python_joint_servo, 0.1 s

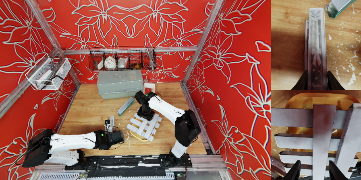R joints 36 95 78 -70 -1 66, 249 -122 127, 2 5 -100, -51 -86 -5, 48. L joints -71 76 38 -39 -35 -76, 166 114 66, 59 3 -80, 14 -99 7, 32. Camera -134 -63 859, 67 0 -74, -3 -100 -3
right.servo_j([0.622, 1.661, 1.358, -1.228, -0.026, 1.148])
right.gripper.move(0.048)
left.servo_j([-1.240, 1.334, 0.662, -0.680, -0.605, -1.332])
left.gripper.move(0.032)

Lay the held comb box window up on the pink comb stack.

right.servo_j([0.629, 1.685, 1.343, -1.248, -0.005, 1.164])
right.gripper.move(0.049)
left.servo_j([-1.247, 1.354, 0.637, -0.713, -0.642, -1.343])
left.gripper.move(0.025)
